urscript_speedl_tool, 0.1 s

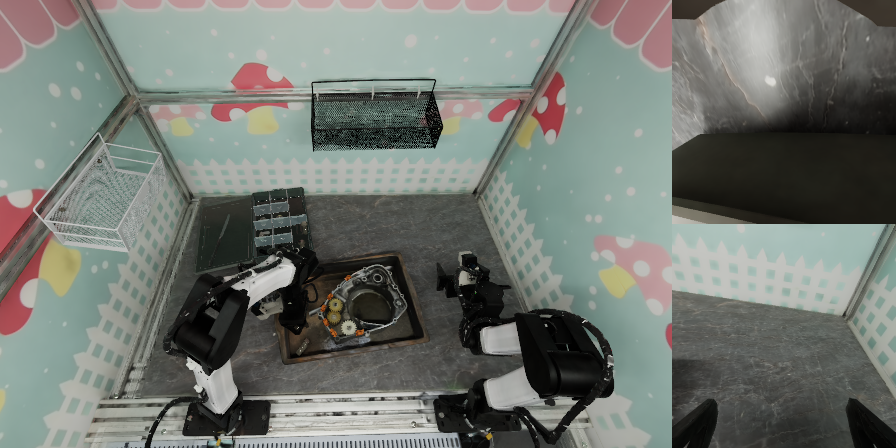R 367 774 457, -1 21 98, 99 -15 5, 92. L -96 849 306, 7 96 -26, 5 26 96, 38. Camera 886, 1 79 62, 100 -1 0

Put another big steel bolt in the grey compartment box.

speedl(in_tool([0.000, 0.000, 0.000, 0.00, 0.00, 0.00]), a=5) # right
rq_move(0) # right
speedl(in_tool([0.000, 0.004, 0.014, 0.00, 0.00, 0.00]), a=5) # left
rq_move(147) # left
